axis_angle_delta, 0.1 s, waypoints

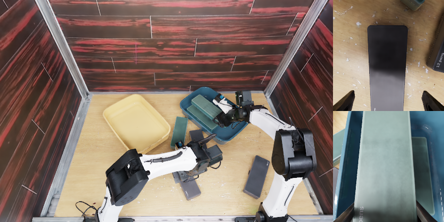R 475 -201 106, 49 41 -77, 64 -76 0, 68. L 203 -15 78, 25 10 -96, 37 -93 0, 91. Camera -123 70 896, 63 0 -78, -1 -100 0

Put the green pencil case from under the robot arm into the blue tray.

right position: -0.1 0.0 -4.0; rotation: 0.37 0.93 -0.05 0.4; gripper: 5.6
left position: -0.1 0.0 -3.6; rotation: 0.07 -0.30 -0.95 0.9; gripper: 9.2
